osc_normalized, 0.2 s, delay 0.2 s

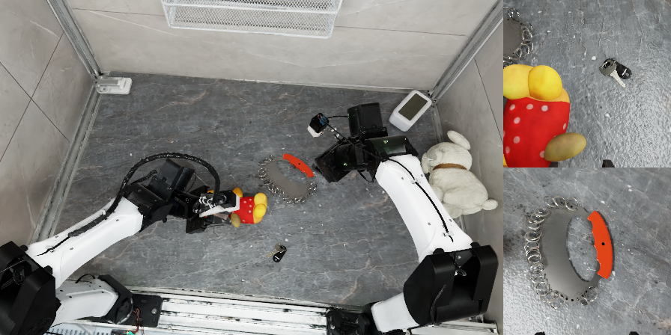R 369 -171 176, 35 35 -87, 70 -72 -1, 52. L 218 63 129, 6 -74 -67, -100 -7 -1, 28. Camera -47 -12 924, 46 2 -89, 8 -100 1

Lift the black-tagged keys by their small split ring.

[0.000, 0.000, 0.000, 0.000, 0.000, 0.000, -0.10, -0.013, -0.033, -0.002, 0.005, 0.002, -0.051, 0.40]
